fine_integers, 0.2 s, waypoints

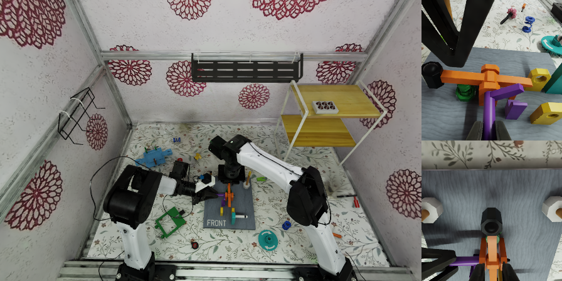R 317 10 99, 0 1 -100, -4 -100 -1, 19. L 287 72 54, -3 -93 -38, -100 1 7, 10. Camera -74 76 833, 65 2 -76, 2 -100 -1
31680,1013,9860,-31338,590,-57,1891,28673,7186,5358,15025,-14406,9321,985

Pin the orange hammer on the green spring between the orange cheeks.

31648,1005,12203,-31293,579,-159,1786,29351,6760,5649,14277,-15919,11286,0
